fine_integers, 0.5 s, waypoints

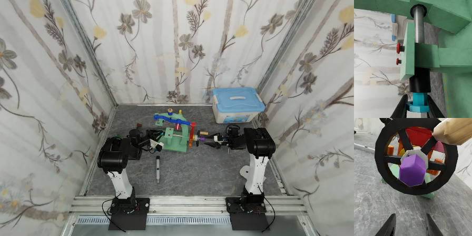R 363 -137 54, 8 99 -7, 93 -5 36, 37. L 388 163 109, 57 -81 -16, -22 4 -98, 24. Camera -126 60 897, 63 0 -78, 0 -100 0
36335,-13742,5385,-11248,-15066,-14821,3674,38805,16262,10856,-8193,20312,-18177,2373

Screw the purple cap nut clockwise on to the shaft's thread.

35979,-13754,8295,-8111,-18520,-18611,3628,38626,16001,10852,-8005,20461,-18345,1062
